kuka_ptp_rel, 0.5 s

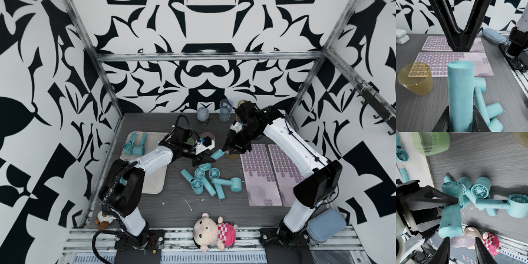R joints 29 102 107 -80 -26 38, 293 -68 240, -2 50 -87, -12 -86 -49, 27. L joints -28 97 63 -11 58 38, 295 -9 176, -7 -92 -38, -100 6 5, 22. Camera -119 66 887, 62 -1 -78, -1 -100 0

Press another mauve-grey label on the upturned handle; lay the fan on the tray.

R: PTP_REL {A1 0.02, A2 -0.28, A3 -0.54, A4 0.41, A5 -0.03, A6 0.17}
R: GRIP(20.6)
L: GRIP(10.9)
